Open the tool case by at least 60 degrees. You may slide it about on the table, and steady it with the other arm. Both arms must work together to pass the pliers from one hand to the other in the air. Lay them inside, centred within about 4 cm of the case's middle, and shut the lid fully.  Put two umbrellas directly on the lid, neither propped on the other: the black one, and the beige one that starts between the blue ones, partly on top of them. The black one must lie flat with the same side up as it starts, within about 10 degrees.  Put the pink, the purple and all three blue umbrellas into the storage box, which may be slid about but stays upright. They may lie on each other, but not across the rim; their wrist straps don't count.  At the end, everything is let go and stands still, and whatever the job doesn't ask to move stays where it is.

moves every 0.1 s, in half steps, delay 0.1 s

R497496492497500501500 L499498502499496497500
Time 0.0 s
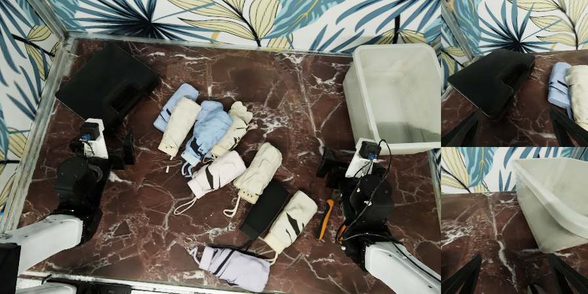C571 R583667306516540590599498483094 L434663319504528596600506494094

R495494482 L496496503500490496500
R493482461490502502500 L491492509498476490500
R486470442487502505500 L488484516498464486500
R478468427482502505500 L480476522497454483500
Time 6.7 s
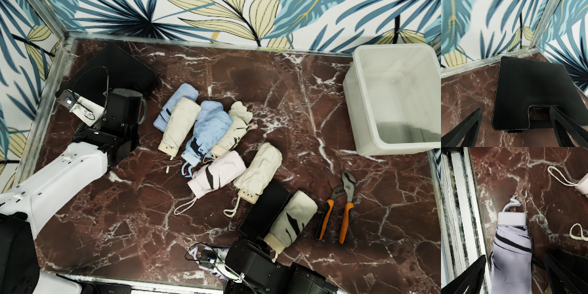C571 R508674240455589512525500597081 L423657331436548560558479579094

R479508503503492508500 L495554496
R483526503501494507500 L496564494
R489544499500494504500 L496564494
R493552496498494504500 L500552500
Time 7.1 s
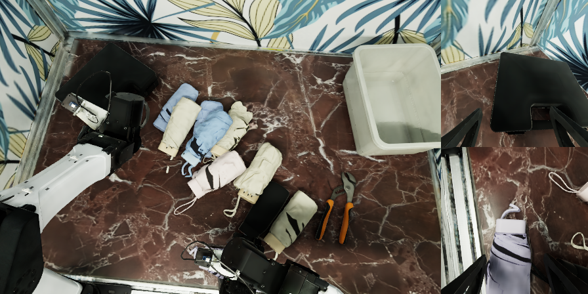C571 R506677241454588512524499597081 L423662331436549560558479579094

R489548499499494506500 L502542505
R486532502500496509500 L506530510
R482520505502496510500 L510524512
R484504505502496510500 L508516511
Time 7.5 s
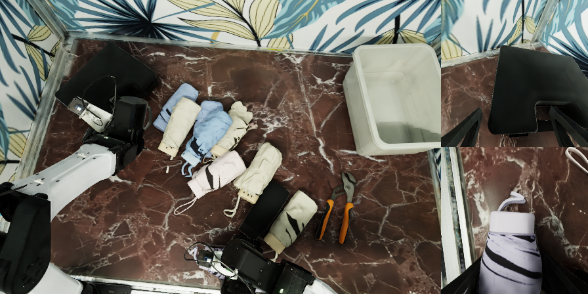C571 R507686240455589511523499597081 L423667332436549559558480579094

R487496505501496507500 L505512509
R490494502500496504500 L501514503494500504500
R494496499 L502520501489500508500
R494498499498496504460 L500526500482500514500
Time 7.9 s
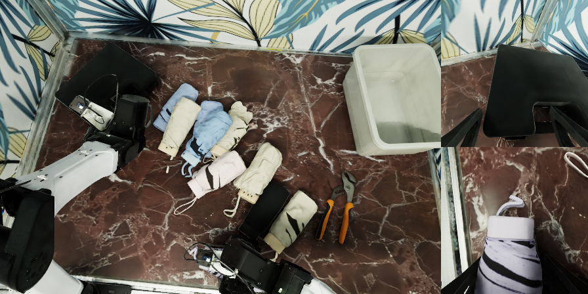C571 R506687240453587512523499597081 L424668333436549559558479579094

R494496499498496504460 L498532495475498519500
R496498503499498502460 L498534490471500523500
R499498502499500502460 L499534488468500524500
R497498501499500502460 L500528487472502520500
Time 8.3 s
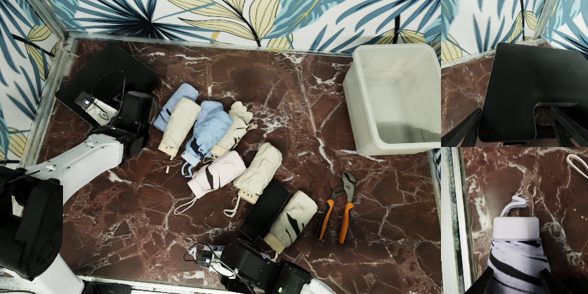C571 R505687240452587511521499598043 L424671335433550555558489581094

R497498501499500502460 L497524487476502517500
R497482501499500502460 L496520485482502514495
R497468501 L495516487488500512495
R497438501 L495514487490500511495
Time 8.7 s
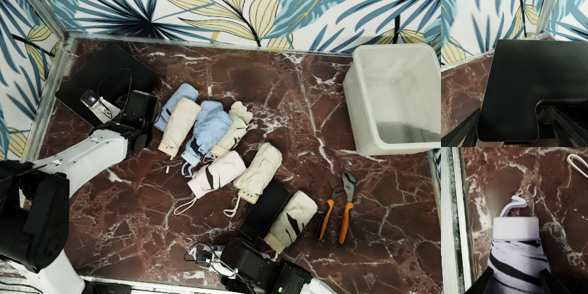C571 R505687240452587510521500598043 L424672334431551552559497581091

R496410503 L496512489490500511495
R493398505 L496512489491500509495
R502396510505502504490 L496512489493500510495
R519404511502506501490 L497510492494500508495
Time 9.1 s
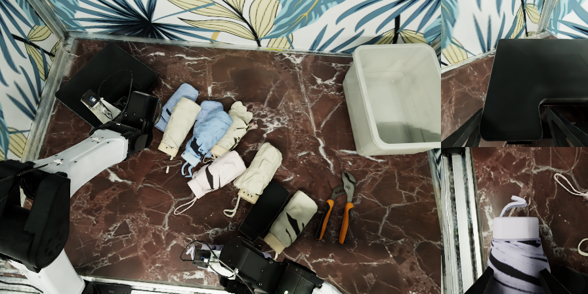C571 R504676241451587511521500598043 L424673334430551550558500581084

R522428509 L497506492495500506495
R536436522500510500490 L496506494496500503495
R547442532502514501490 L498504495497502501495
R558442544503518504490 L497502496500502500495
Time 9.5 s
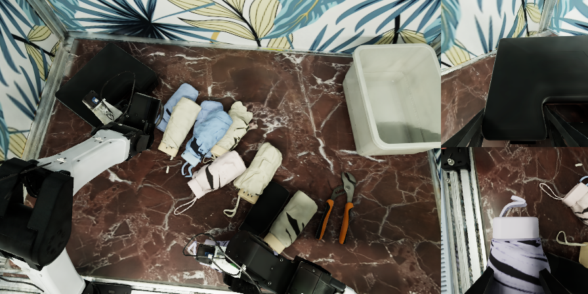C571 R507667243452587512524500597043 L423674333429550549558503581079

R559436551505518504490 L497502496500500500495
R558436551505516507490 L499502497501500498495
R556438550505516507490 L499502497499500497495
R558440546505516507490 L499502497499500497495
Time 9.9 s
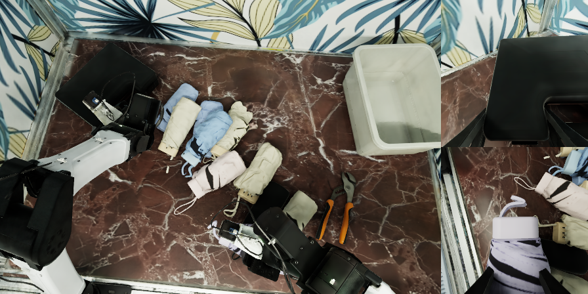C571 R517662252454587518536500593043 L423674333428549549558504581074

R556440545505516507490 L498502495499500497509
R555438547507514508490 L498502495
R555438547507514508490 L498502495
R555438547507514508490 L498502495
